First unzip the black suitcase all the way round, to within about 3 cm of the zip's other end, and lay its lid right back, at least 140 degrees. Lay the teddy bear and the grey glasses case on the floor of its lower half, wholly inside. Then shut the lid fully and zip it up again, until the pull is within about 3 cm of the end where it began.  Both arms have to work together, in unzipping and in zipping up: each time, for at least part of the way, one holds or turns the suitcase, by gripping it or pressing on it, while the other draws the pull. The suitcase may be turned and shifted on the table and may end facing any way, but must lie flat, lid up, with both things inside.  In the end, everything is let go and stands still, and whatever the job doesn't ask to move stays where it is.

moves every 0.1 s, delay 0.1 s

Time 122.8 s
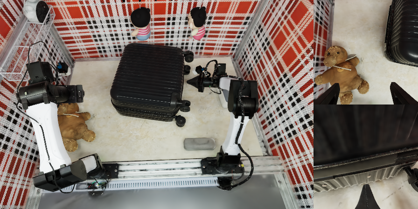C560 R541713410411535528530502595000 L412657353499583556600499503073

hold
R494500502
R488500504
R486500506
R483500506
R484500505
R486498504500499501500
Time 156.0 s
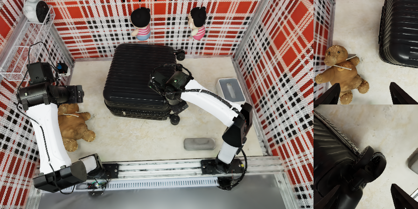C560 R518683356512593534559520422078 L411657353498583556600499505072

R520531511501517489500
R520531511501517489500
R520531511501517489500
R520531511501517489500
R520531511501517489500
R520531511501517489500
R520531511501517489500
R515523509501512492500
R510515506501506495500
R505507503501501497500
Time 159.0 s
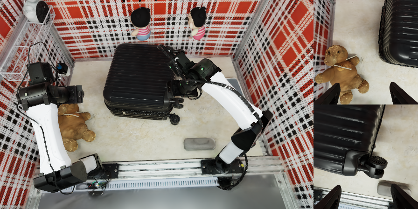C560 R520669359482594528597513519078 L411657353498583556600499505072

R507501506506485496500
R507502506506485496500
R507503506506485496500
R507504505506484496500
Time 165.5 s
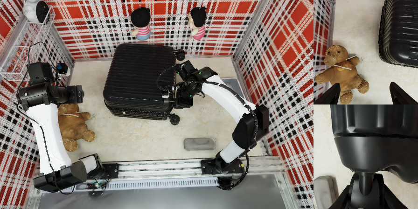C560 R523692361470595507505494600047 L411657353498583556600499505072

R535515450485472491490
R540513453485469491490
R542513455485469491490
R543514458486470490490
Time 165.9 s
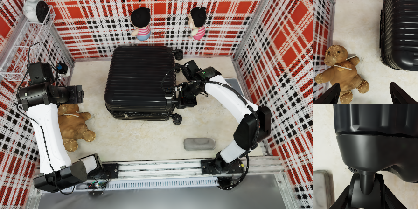C560 R527692361469595506495492600046 L411657353498583556600499505072

R543515460486470490490
R543516463487470489490
R541516466488469489490
R540517469488469489490
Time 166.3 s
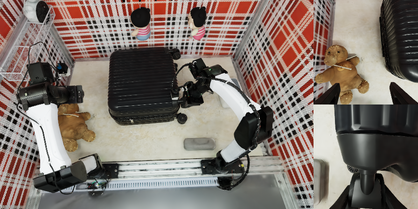C560 R533692363467594503483490598045 L411657353498583556600499505072

R539518473489468489490
R537519476489468488490
R536519479489468488490
R535518482489468488490
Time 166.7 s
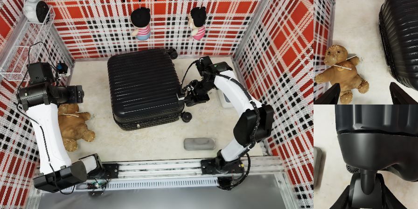C560 R539692365466594501470489595045 L411657353498583556600499505072

R534519485490467489490
R534516490492468489490
R532515494494468490490
R529512501495473490490
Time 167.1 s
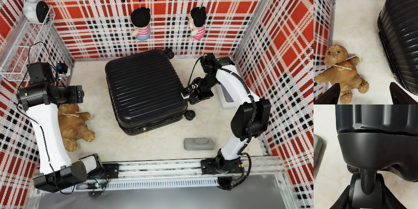C560 R543692368466594495459490591045 L411657353498583556600499505072

R526511507496477490490
R524508504498480490490
R524510511500481490490
R520509514504483492490
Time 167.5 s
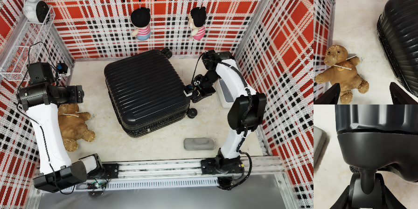C560 R546692371468594488453495588044 L411657353498583556600499505072

R517511516505485492490
R516512517505486492490
R515514519506486492490
R514515520507487493490
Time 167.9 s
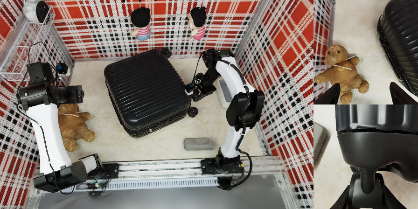C560 R547692372469594485451498587044 L411657353498583556600499505072

R514517522508488493490
R514516524509488493490
R515516527509488493490
R514517528510489493490
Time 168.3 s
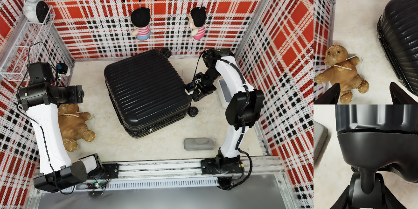C560 R547692373469594484451498587044 L411657353498583556600499505072

R514517527510489493490
R512519525510489493490
R512519525510489493490
R513519526510489493490
R513518526510489493490
R513518526510489493490
R500500500500500500490
hold
hold
R501501502
R501501502
R501501502
R501501502
R501501502
R501501502
R501501502
R501501502
R501501502
R501501502
R501501502
R501501502
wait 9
R501501501500500499529
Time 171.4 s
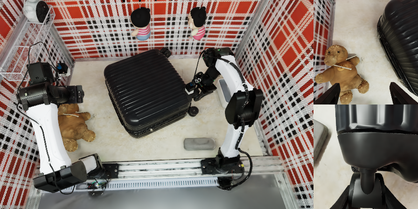C560 R547692373469594484450499587044 L411657353498583556600499505072

R501501501500500500529
R500501500500500500525
R499500495497501501500
R499500493496501501500
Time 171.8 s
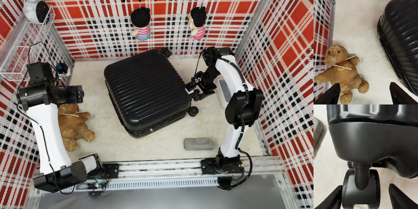C560 R548693376471595487449495586071 L411657353498583556600499505072

R499500492496501501500
R502488495503501503500
R504476498510501505500
R503458498516501507500
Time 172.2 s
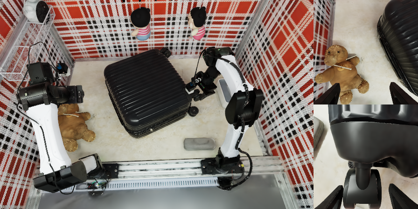C560 R549692375470595488449496586071 L411657353498583556600499505072

R500443498522500509500
R492448499517507508500
R486459501511515507500
R484473502503522506500
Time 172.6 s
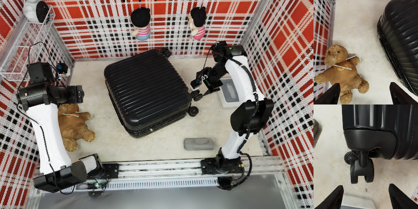C560 R550679375465594504453479586071 L411657353498583556600499505072

R484480503500526506500
R485480504500528506500
R487477504501530506500
R490475504501531506500
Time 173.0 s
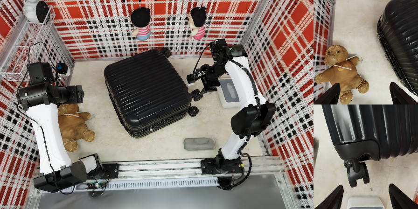C560 R547675375464593509474481595071 L411657353498583556600499505072

R491476504501532505500
R493477505501532505500
R494478505502532505500
R495478506502532506500
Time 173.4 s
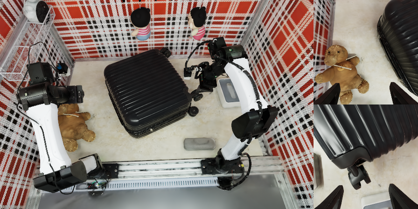C560 R544672374466593515502484599071 L411657353498583556600499505072

R496478506503532506500
R497479507503531506500
R498480507503531506500
R499481507503531506500
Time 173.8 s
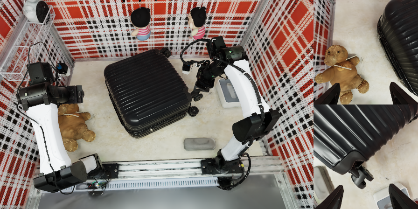C560 R544669374469593521529488595071 L411657353498583556600499505072

R499481508504532506500
R500481508505532507500
R500481508505532507500
R502482508505532507500
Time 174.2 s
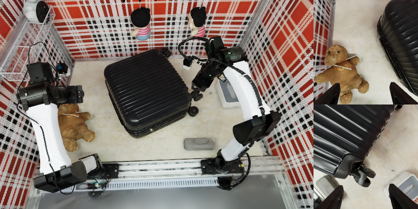C560 R544667374474593527555491583071 L411657353498583556600499505072

R502485508505531507500
R502486508505531507500
R502486508506531507500
R502488507505532507500
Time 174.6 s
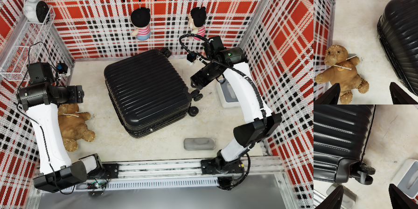C560 R545666375480593532576494565071 L411657353498583556600499505072

R503490507505532508500
R504491507505532508505
R504492507506532508505
R504492507507531507500
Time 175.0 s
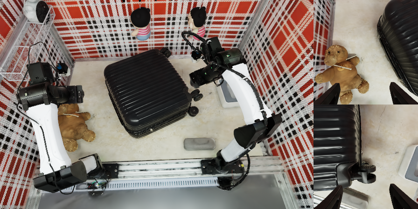C560 R546666375486593535591499541075 L411657353498583556600499505072

R503492506507531507500
R504492507507532508500
R504493507507532508500
R504495506507532508500
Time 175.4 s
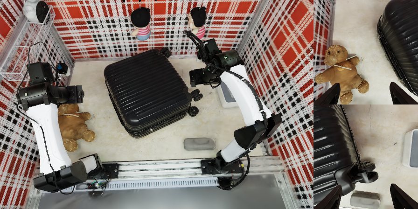C560 R547667374493593537599502514076 L411657353498583556600499505072

R503496505507532507500
R503497505508532507500
R503497505508532507500
R504499504508532507500
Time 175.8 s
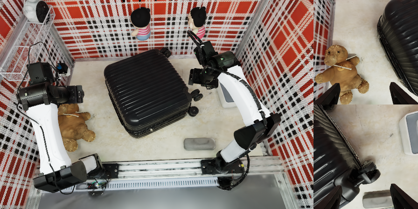C560 R547669374499593537599506486076 L411657353498583556600499505072

R503499504508532507500
R503501503508531507500
R502501503508529506500
R502501504508525505500
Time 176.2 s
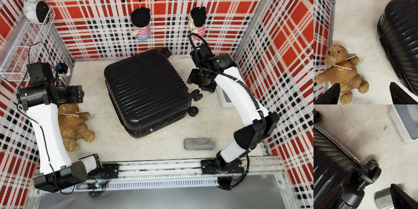C560 R548672373506593537591510460076 L411657353498583556600499505072

R501499504508522505500
R501501504508521504500
R500501503507520504500
R500501504507517503500
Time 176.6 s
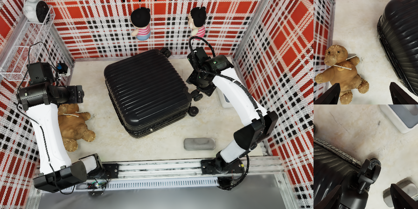C560 R548674372510593536581513443076 L411657353498583556600499505072

R501498505507512502500
R501498506506508500500
R501496506506505500500
R501496506506504499500
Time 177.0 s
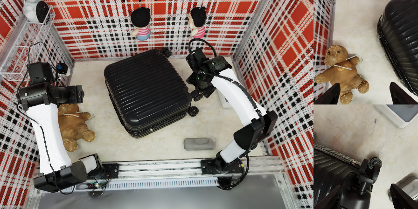C560 R548675371511593535575515435076 L411657353498583556600499505072

R500496506506503499500
R500496506506503499500
R500496506505502499500
R501496504504502500500
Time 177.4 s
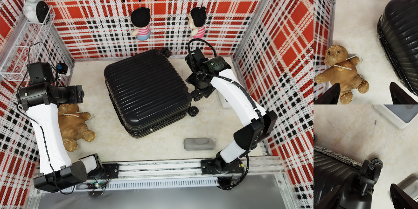C560 R547675372513592537574516434076 L411657353498583556600499505072

R501497502503501500500
R500498501
R500498499
R500497499
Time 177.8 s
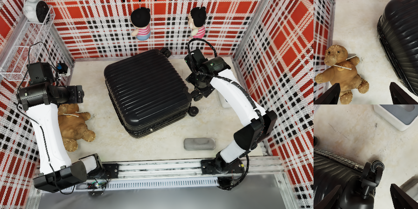C560 R548675373514591539573518434076 L411657353498583556600499505072

R500498499
hold
hold
R499505497500507502500
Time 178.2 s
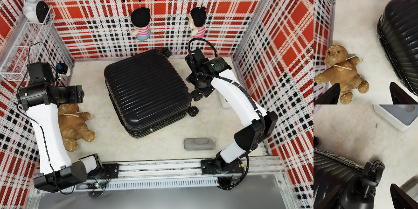C560 R548674373513591540573519434076 L411657353498583556600499505072

R499511495500515503500
R499517493500522504500
R499520492500527505500
R502524497500523504500
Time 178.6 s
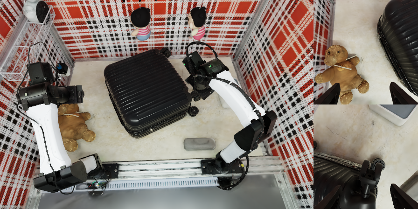C560 R547677371516591538563521425076 L411657353498583556600499505072

R504527502500518503500
R504526505499513502500
R504522508500508501500
R504517509500505500500
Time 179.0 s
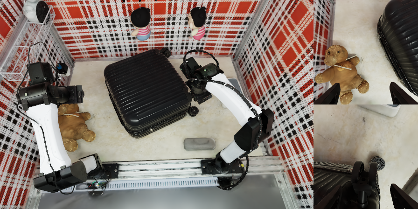C560 R547683370519592535550522416076 L411657353498583556600499505072

R505517509500503500500
R505515508
R505515507
R504513506
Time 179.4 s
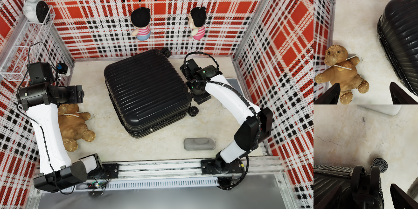C560 R548687372519591536548524415076 L411657353498583556600499505072

R504513505
R504511504
R504509503
R503507503
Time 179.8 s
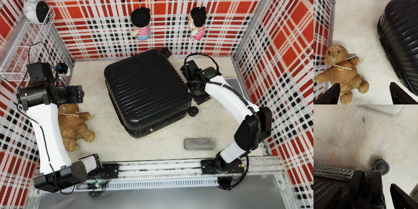C560 R548690373519591537546524415076 L411657353498583556600499505072

R503506502
R503506501497500498500
R503506500497500498500
R503506500497500498500
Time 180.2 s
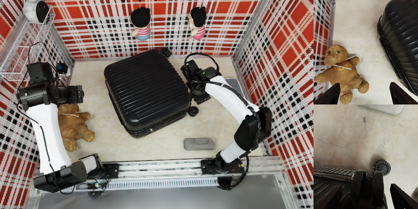C560 R548690374519591537546525415076 L411657353498583556600499505072

R503506500497500498500
R502506500497499498500
R501505499497499498500
R501502499
hold
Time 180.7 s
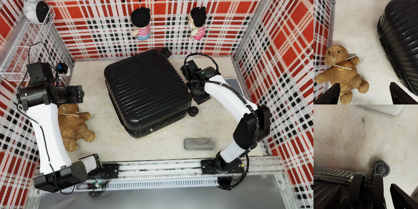C560 R549691374520591535547523414076 L411657353498583556600499505072

hold
hold
R500498501
R500498501
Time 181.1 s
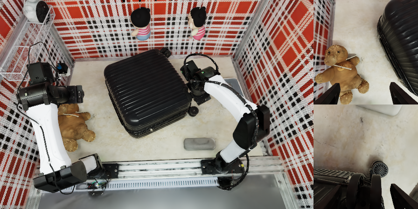C560 R549692373521592534547521414076 L411657353498583556600499505072

R499498501
R499498501
R499498501
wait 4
R500500500500500500460
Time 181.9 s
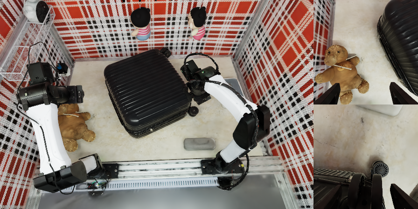C560 R549691374520592535547522414076 L411657353498583556600499505072

R500500500500500500460
R500500500500500500460
R500500499500500500460
R500500499500500500460
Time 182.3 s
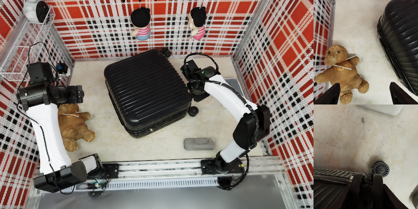C560 R549691374520592535547522415047 L411657353498583556600499505072

R500500499500500500460
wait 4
R499502494496493498490
R498505490493486496490
R497507487490479494490
R496509483487472492490
R497509491487468492490
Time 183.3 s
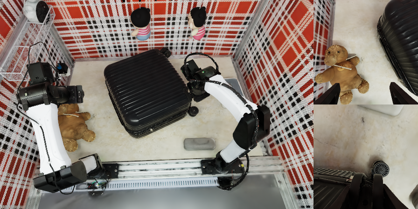C560 R549691374520592535548522415047 L411657353498583556600499505072

R499510500488466493490
R498510508489463494490
R497510516491460494490
R494510523494457492490
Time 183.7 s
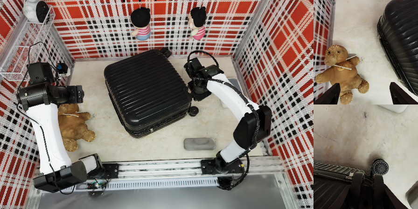C560 R549691375512594532554521418047 L411657353498583556600499505072

R491510528497455492490
R487509532499454493490
R482508534500453494490
R475510540501448494490
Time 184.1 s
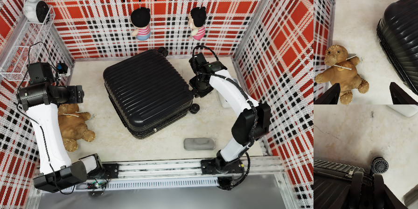C560 R550691379507595530560520423047 L411657353498583556600499505072

R471510547502444495490
R466508544505445496490
R461505538505446497490
R456503533505446499490
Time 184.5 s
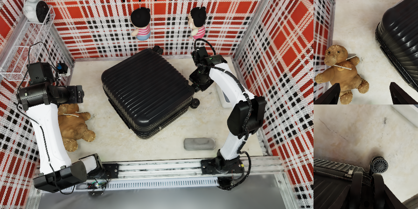C560 R550691388503596529571519432047 L411657353498583556600499505072

R450504532505445500490
R445506530505444502490
R441503526505443503490
R433501529506438503490
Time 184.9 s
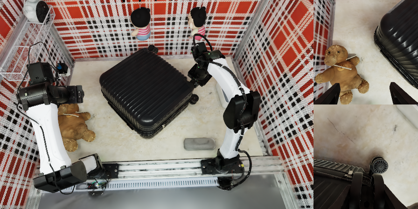C560 R549691396500596530578518440046 L411657353498583556600499505072

R429499524506438505490
R424500519505435504490
R422501524506433505490
R422498511506434506490
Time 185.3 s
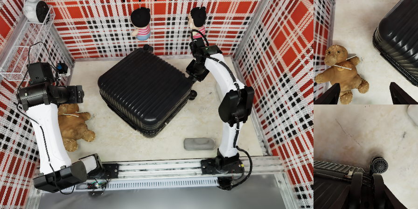C560 R547691401499596529580518443045 L411657353498583556600499505072

R426499510506436506490
R422501507506436507490
R421501502505436505490
R426503496504440504490
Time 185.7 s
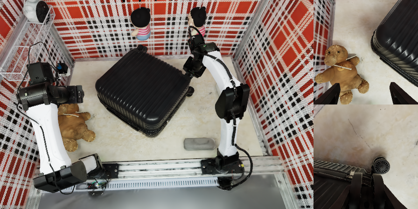C560 R542691408493595532586522453045 L411657353498583556600499505072

R422504494503439504490
R428506488502442503490
R423507488502440503490
R427509484502443503490
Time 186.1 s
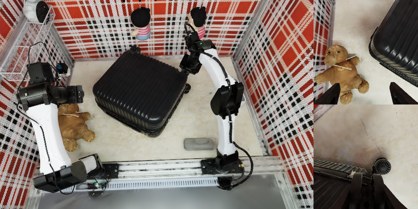C560 R537691413488594532589524463046 L411657353498583556600499505072

R422509484502441503490
R426509480501443503490
R429511479501445503490
R432512475501447503490
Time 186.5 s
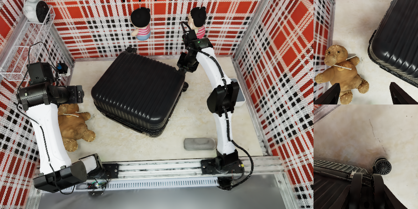C560 R533691416485593532592525469046 L411657353498583556600499505072

R428510477503445503490
R429510476503445503490
R429510476503446503490
R430511476503446503490
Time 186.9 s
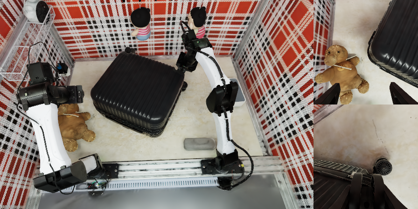C560 R532691417484593533592526471046 L411657353498583556600499505072

R432510475503447502490
R433509474503447502490
R433510474503447502490
R433510474503447502490
R433510474503447502490
R433510474503447502490
R433510474503447502490
R433510474503447502490
R433510474503447502490
R433510474503447502490
R500500500500500500490
hold
R496500499
R494500498
R494500498 L499502509497495495492
R494500498 L499504519495490489492
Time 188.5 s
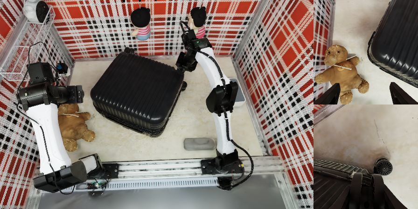C560 R532691417483593533592527472046 L411657353498583556600499505070

R494500498 L499506527492486484487
R494500498 L500508529491483481491
R495500498 L503509526491483480487
R495500498 L505508525491482479491
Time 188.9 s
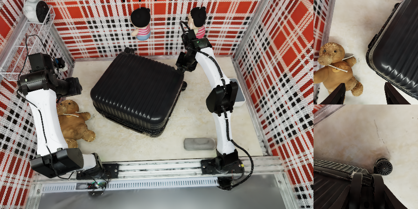C560 R532691417483593533592527472046 L409660361501587549597488519054

R495500498 L506510524491482479487
R495500498 L506512525490481479491
R495500499 L507515524489481479487
R496500499 L507516524488481480491
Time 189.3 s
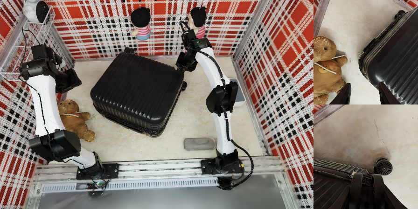C560 R532691417483593533592527472046 L408663371509590543589473538038

R496500499 L507518524488481480487
R496500499 L507519523487480481492
R496500499 L508520522486480481488
R497500499 L508521522486480482491
